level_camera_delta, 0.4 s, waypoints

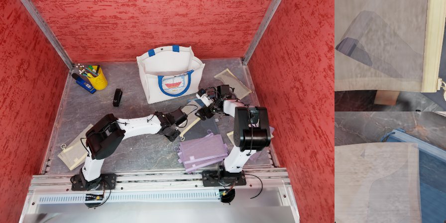R 191 899 484, -44 83 35, 72 10 69, 91. L 21 911 348, 19 96 18, 68 0 -73, 45. Camera 934, -1 88 47, 100 1 0

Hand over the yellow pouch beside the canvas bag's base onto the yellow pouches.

R496510495499500500501 L505503502501498497501
